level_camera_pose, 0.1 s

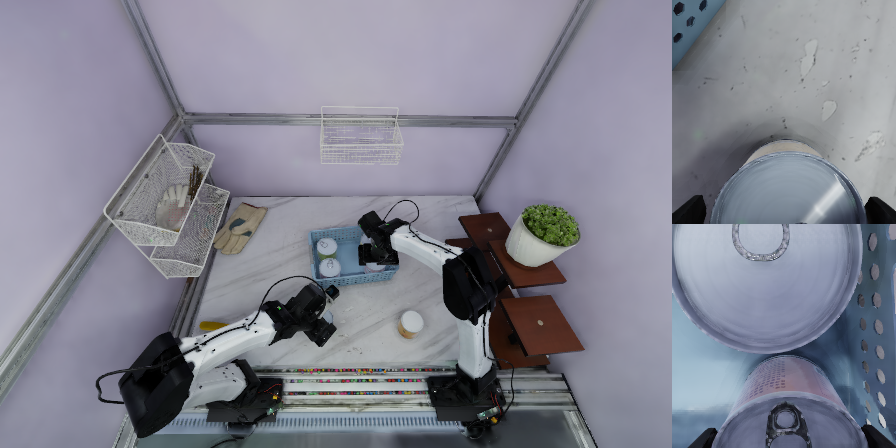R 149 827 512, 1 97 25, 100 -1 1, 74. L -37 832 306, 36 88 32, 68 -1 -73, 87. Camera 892, 1 77 63, 100 -1 0
R537707378501597525600499501074 L491708326536588532568499427087

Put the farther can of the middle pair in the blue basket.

R537708378501597525600499501087 L491708327536587533568500427060
